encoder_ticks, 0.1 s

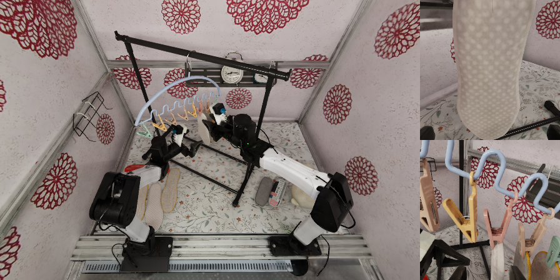R joints 40 95 80 10 -3 -6, 398 52 372, 72 68 -8, 69 -71 12, 38. L joints -10 93 43 46 36 0, 419 126 236, 68 -73 -4, -73 -69 2, 93. Camera -121 49 865, 64 0 -77, -1 -100 0
2502,3129,2961,2163,2014,1977,38,1929,3103,2535,2574,2456,2054,93

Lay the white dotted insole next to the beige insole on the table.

2502,3129,2961,2163,2014,1977,37,1930,3102,2535,2580,2458,2055,94
